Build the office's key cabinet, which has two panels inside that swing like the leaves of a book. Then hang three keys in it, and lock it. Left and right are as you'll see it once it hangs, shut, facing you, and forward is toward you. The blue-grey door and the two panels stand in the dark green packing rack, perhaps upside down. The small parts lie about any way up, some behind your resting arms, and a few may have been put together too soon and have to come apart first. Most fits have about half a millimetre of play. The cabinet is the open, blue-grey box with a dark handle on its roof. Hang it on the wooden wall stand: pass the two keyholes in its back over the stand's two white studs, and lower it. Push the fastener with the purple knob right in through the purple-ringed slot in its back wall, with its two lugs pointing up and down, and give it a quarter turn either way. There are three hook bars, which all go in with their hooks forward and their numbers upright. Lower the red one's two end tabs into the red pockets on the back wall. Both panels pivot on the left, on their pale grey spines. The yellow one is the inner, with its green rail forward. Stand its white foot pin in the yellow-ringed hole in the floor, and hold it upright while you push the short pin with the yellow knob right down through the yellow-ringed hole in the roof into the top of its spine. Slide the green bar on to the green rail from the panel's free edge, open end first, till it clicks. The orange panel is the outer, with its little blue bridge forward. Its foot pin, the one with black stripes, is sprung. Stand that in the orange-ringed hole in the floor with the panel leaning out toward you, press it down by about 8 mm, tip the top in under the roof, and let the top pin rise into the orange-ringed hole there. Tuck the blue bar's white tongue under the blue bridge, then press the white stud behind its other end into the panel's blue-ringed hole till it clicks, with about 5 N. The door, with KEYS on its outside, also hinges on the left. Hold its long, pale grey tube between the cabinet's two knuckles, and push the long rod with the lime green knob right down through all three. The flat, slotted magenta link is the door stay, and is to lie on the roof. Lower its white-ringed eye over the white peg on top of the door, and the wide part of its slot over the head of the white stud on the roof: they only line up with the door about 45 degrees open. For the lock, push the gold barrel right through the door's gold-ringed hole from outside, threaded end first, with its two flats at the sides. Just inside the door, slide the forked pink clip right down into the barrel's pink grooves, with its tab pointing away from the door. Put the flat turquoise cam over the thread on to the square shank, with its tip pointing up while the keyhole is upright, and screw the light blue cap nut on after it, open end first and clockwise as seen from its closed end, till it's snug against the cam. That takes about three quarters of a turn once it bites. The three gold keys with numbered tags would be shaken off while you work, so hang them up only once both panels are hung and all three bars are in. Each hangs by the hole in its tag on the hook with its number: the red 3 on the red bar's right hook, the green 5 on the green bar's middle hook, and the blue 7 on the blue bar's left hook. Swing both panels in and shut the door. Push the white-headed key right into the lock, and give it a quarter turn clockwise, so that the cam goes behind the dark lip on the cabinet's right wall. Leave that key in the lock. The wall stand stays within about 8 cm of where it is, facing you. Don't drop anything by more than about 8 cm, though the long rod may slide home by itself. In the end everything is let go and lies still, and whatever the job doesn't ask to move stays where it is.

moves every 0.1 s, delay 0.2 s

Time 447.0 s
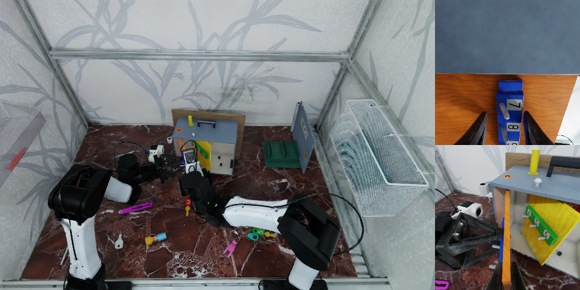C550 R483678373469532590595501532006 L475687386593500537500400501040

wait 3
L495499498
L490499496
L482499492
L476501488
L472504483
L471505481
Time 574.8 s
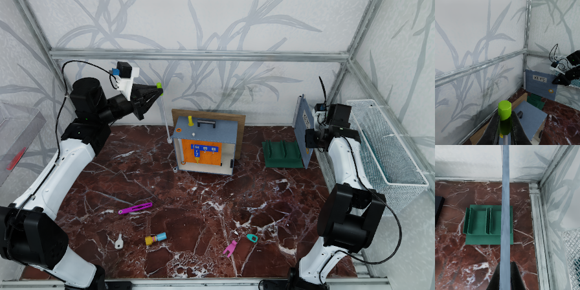C550 R596670401505573568600494499005 L464612396579500561561500421012

R500492501
R500498500
hold
R500503499
R500503499
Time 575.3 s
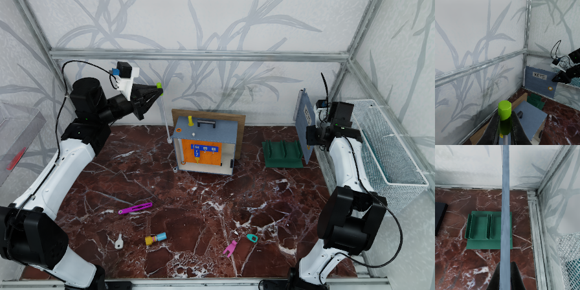C550 R595666402505570571600494499005 L464612396579500561561500421012

R500503499
R500503499
R500503499
R500503499
R500503499
R500503499
R500503499
R500503499
R500503499
R492496493501501499496
R484488486502501498496
R471478476505501497496
R463469471508500496496
R459466467510499497496
R460467467511499497496
R467474471510500498496
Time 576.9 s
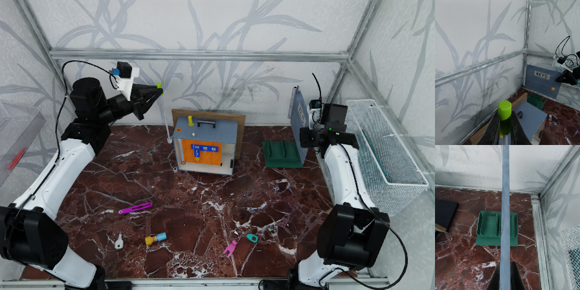C550 R583656393505564576599489503005 L464612396579500561561500421012

R472479475509500499496
R477483480508500500496
R478484480509500501496
R477483479510499502496
R476482479510498502496
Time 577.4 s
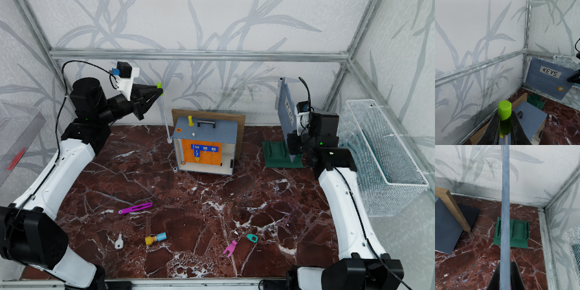C550 R568645381500554584599487509005 L464612396579500561561500421012

R475480480511497503496
R475480480512496504496
R475483480511496505496
R474485479510495506496
R472486479510493506496
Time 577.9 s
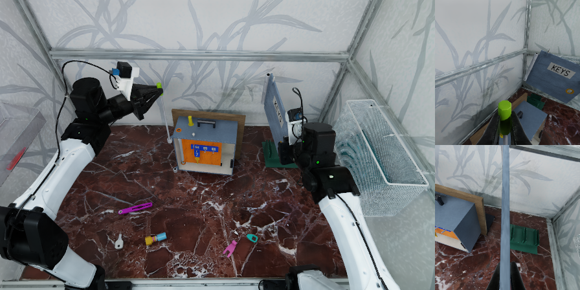C550 R556638370489543590598488518005 L464612396579500561561500421012

R472488480509492507496
R470492480508491507496
R468494480507490508496
R468497480505490507496
R469502481503489507496
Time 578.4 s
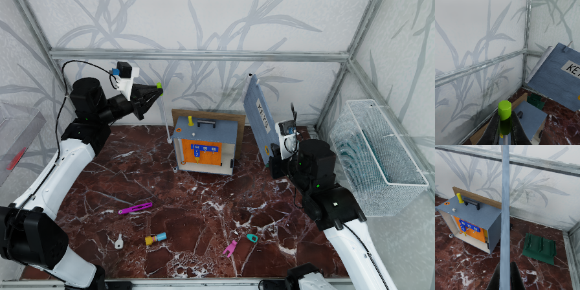C550 R543633358472533590594492533005 L464612396579500561561500421012

R469505482501489507496
R471509484500490507496
R469515484498489506496
R469519485497489505496
R470520486496490504496
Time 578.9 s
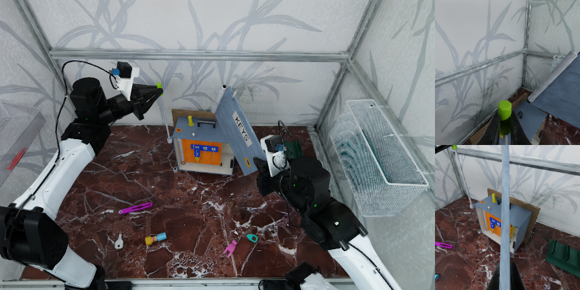C550 R530636348453530583587497550005 L464612396579500561561500421012

R471524488495492503496
R472528490494493502496
R477527494494496502496
R482531499493499500496
R484534503493502498496
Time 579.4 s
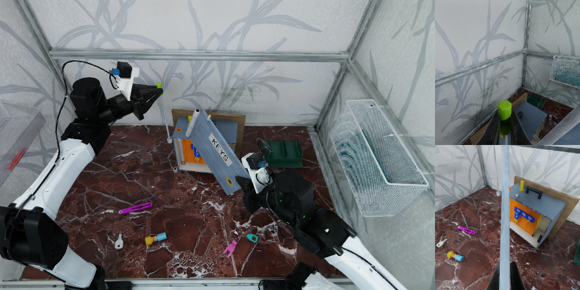C550 R519647340440537571577502564005 L464612396579500561561500421012

R484536505493503497496
R485541506493504495496
R487543508494505495496
R489541509495506495496
R488538512496505495496
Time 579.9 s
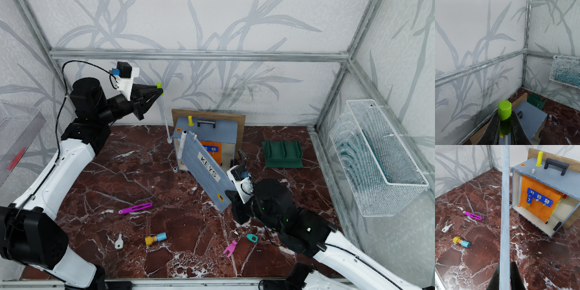C550 R513662338441549564575504566005 L464612396579500561561500421012

R486532515498504497496
R486526516499503498496
R490517513501503500496
R492512513501504501496
R494510514501504501496
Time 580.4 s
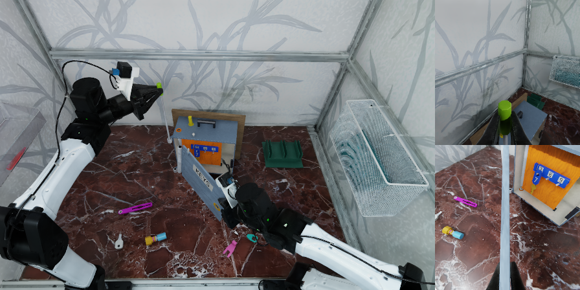C550 R508675340446558561576502565005 L464612396579500561561500421012

R494512515501504500496
R496514514500504499496
R498511512500504499496
R499510511500504499496
R499510511501504499496
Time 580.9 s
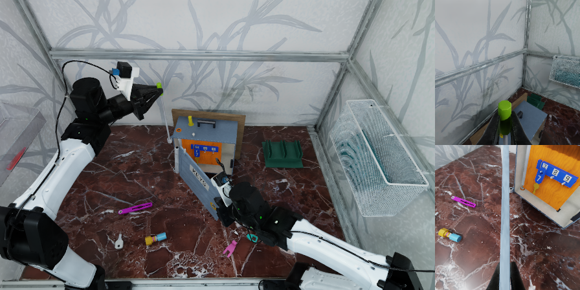C550 R506678343447559561576502565005 L464612396579500561561500421012

R498511512501503499496
R498512512500503499496
R499511510500503499496
R500509508
R500506506
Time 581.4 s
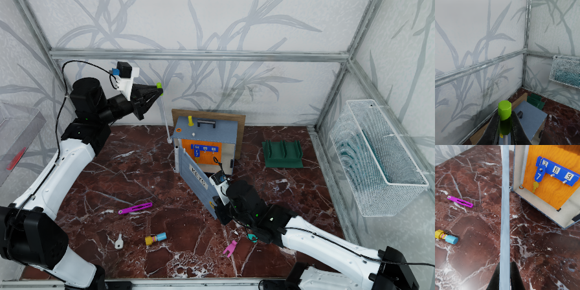C550 R505680345448560561577502564005 L464612396579500561561500421012

R500505506
R500506505
R500506505
R501506504
R502505503
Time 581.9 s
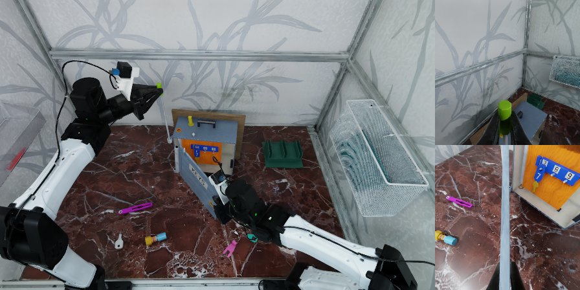C550 R505681346448559561577502564005 L464612396579500561561500421012

R502502503
R501500502
hold
hold
hold
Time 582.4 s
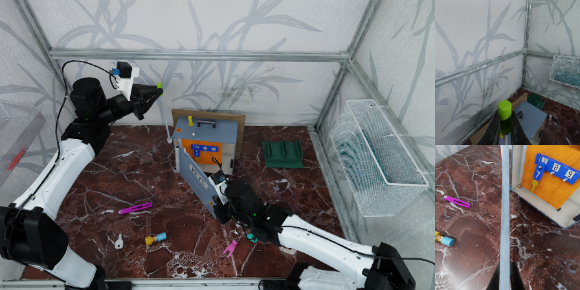C550 R505682346449559562578502563005 L464612396579500561561500421012

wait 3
R498501502
R497503504
R496502504
R495500505
R494498506
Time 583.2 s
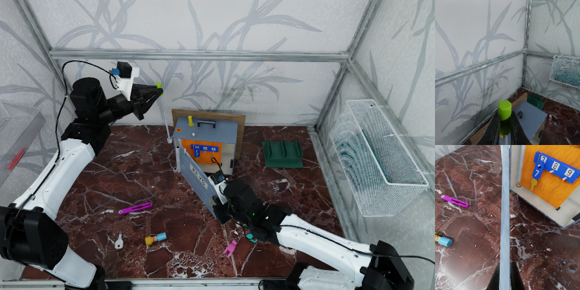C550 R505684347450561562578501562005 L464612396579500561561500421012

R494498507
R494497508
R493495508
R493494507
R492494508
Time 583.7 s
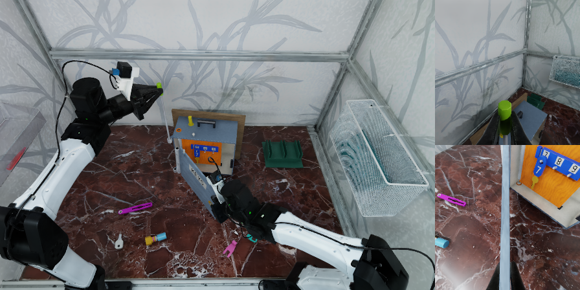C550 R504686349451562562579501562005 L464612396579500561561500421012

R491493509501500502496
R491492508
R491491508
R491490509501499503496
R491490509501499503496
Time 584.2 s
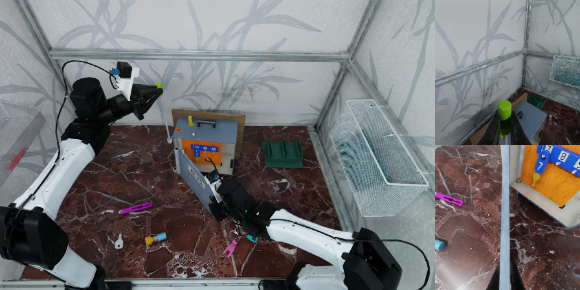C550 R502689350452563561579500561005 L464612396579500561561500421012

R491493508500499502496
R491495506499498501496
R492495504
R493495502
R500500500500500500496
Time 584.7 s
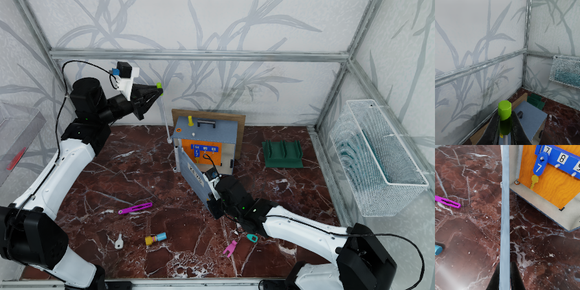C550 R501689353453563562580500560005 L464612396579500561561500421012

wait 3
R501498499
R503496499499498500496
R504494498
R505491498498497501496
R503490495499497500496
R500488493499497500496
R496486492500496500496
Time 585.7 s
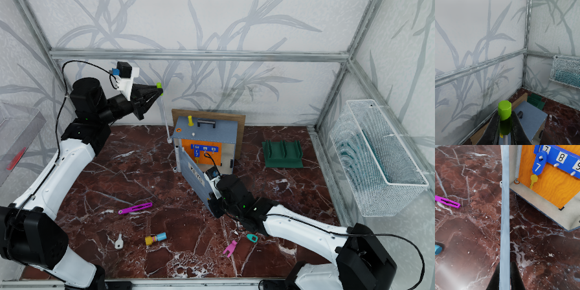C550 R503689353453564561580501560005 L464612396579500561561500421012

R495484493500497501496
R494481493500497501496
R494482494500497502496
R493483497
R493485499
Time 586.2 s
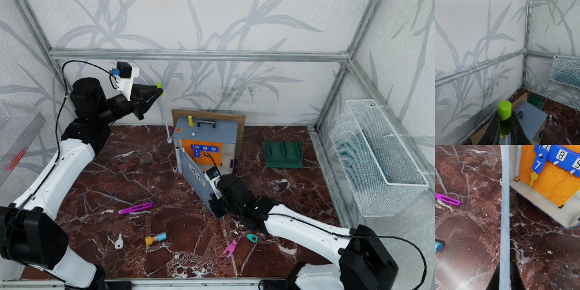C550 R502687352453565560579501561005 L464612396579500561561500421012

R491487500
R490488501500498501496
R491492500
R493494499
R495495497
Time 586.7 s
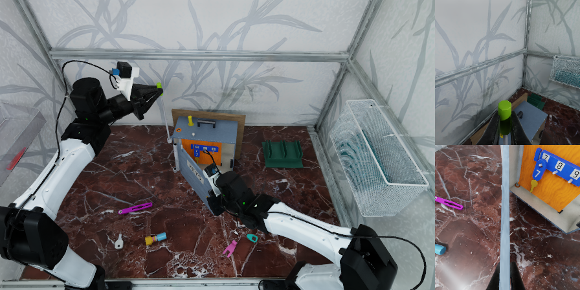C550 R501685354452564560579501561005 L464612396579500561561500421012

R495494497
R495494497
R495494497
R496495498
R498498498
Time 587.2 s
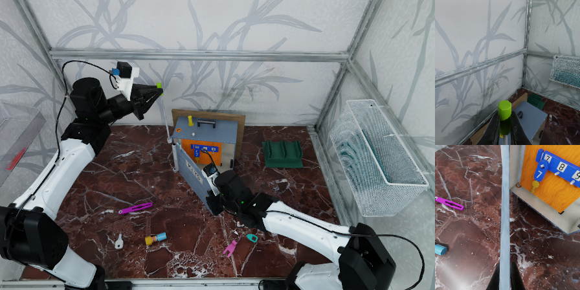C550 R500684353452564560579501562005 L464612396579500561561500421012

hold
R500502498
hold
hold
hold
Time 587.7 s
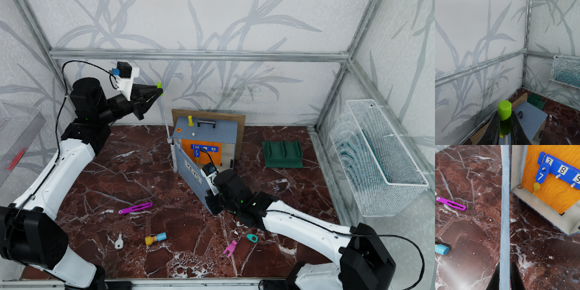C550 R500684353452565559578501562005 L464612396579500561561500421012

hold
R499500501
R498501502
R498503502
R497502503
R497501505
R498501506500501501496
R498501506
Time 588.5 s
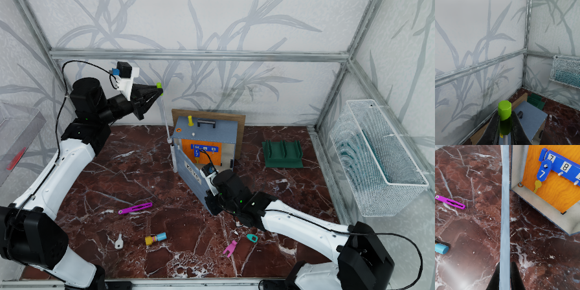C550 R499685353452565559578501562005 L464612396579500561561500421012

R498501506
R499501505
R500501504
R501501503
R501501502
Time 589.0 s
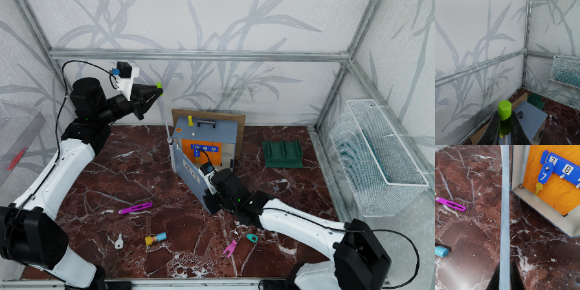C550 R498685354452565559578501562005 L464612396579500561561500421012

R501501502
R500501502
hold
hold
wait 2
R502500501
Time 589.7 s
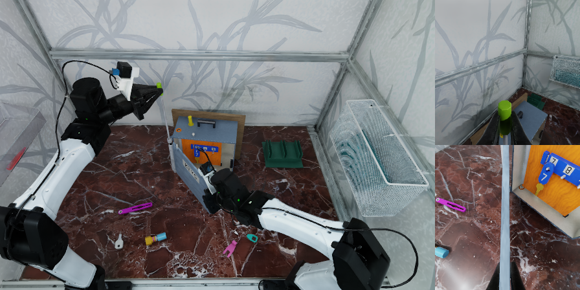C550 R498685354451565559578502562005 L464612396579500561561500421012

R502499501499501499496
R501498502498501498496
R501497501498501497496
R502497501497501497496
R502497501498500497496
R502497501498500498496
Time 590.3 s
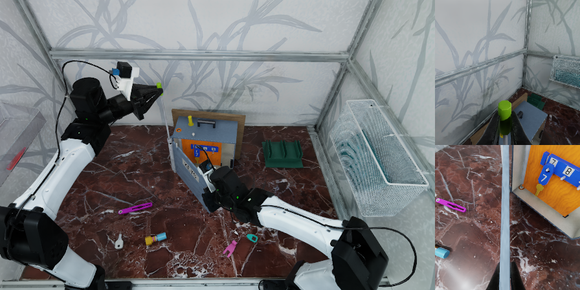C550 R497684355452566558578502562005 L464612396579500561561500421012

R501497500498500498496
R501497500498500498496
R500497500
R500497500498500498496
R500496501
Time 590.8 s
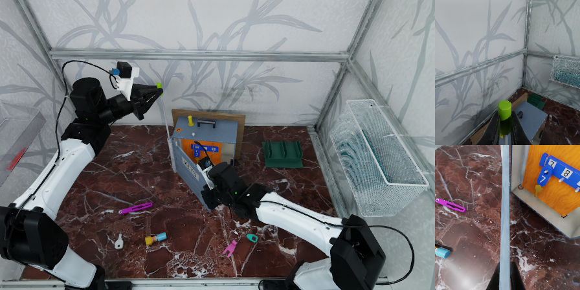C550 R497683356454568556579502562005 L464612396579500561561500421012

R501497500
R502499499
R502500499
R502499499
R502499499
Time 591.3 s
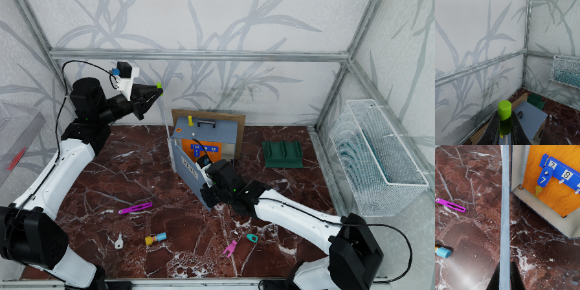C550 R497682357454569556579502562005 L464612396579500561561500421012

R502499499
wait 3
L499502500500500500508
L499505501
L499506501
L499509501
